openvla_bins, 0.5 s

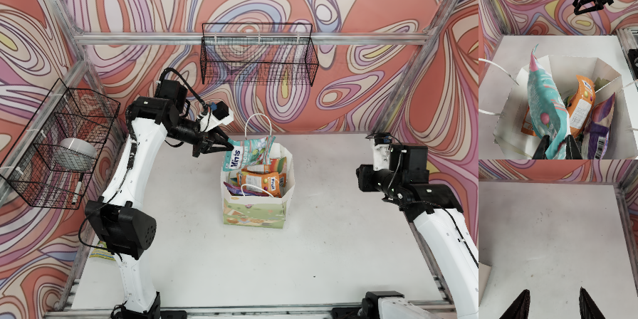R 358 35 758, 0 -17 99, 100 -1 0, 40. L -29 -40 721, 86 27 43, 6 79 -61, 14. Camera 880, 0 -64 -77

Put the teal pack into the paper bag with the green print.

128 128 128 128 128 128 108 137 132 124 165 126 157 31
